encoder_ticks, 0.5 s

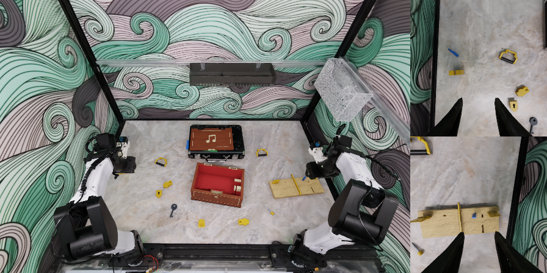R joints -26 89 64 -49 -6 -30, 302 -432 111, 31 -3 -95, 7 -100 5, 53. L joints 17 80 58 -43 7 15, 320 383 138, 46 2 -89, 1 -100 -1, 54. Camera -139 40 871, 65 1 -76, 0 -100 0
1752,3057,2771,1492,1977,1709,53,2243,2956,2713,1563,2125,2223,54

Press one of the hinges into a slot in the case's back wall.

1694,3173,2836,1490,1953,1627,52,2322,3087,2780,1608,2143,2267,52
